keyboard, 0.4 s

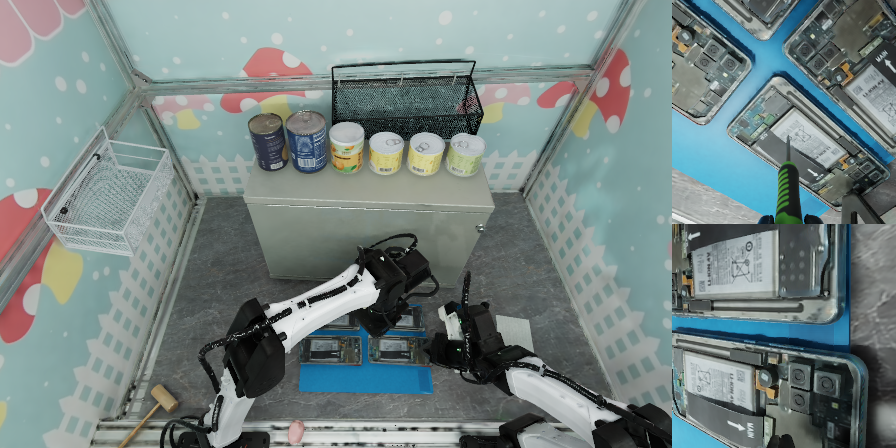R 195 872 300, -55 76 34, 80 60 -5, 0. L 83 780 324, 6 100 2, 78 -6 62, 12. Camera 908, -2 78 62, 100 3 0

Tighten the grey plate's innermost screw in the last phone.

R> f7 L> d1 f5 x12
